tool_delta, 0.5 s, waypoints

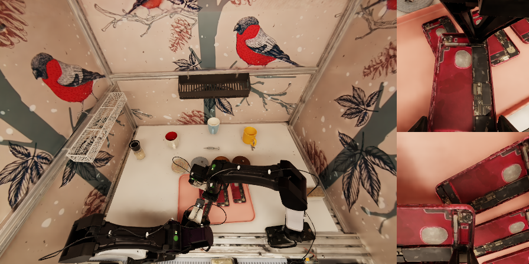R 31 780 293, -4 100 2, 41 0 91, 9. L -28 784 204, 28 71 65, 92 1 -40, 66. Camera 863, -3 74 67, 100 4 0

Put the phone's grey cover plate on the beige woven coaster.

R501501498500500500497 L500500500500500500459
